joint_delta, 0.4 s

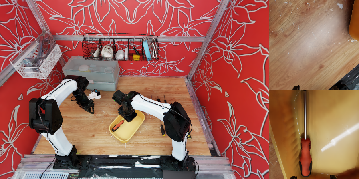R joints 54 107 88 -60 -1 93, 243 4 111, 12 15 -98, -64 -75 -19, 36. L joints -5 101 84 -83 17 32, 272 234 135, -21 -27 -94, -55 -76 34, 35. Camera -158 -47 850, 66 0 -75, 1 -100 1

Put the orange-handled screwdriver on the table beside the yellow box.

R510513496534511520501 L500500500500500500499
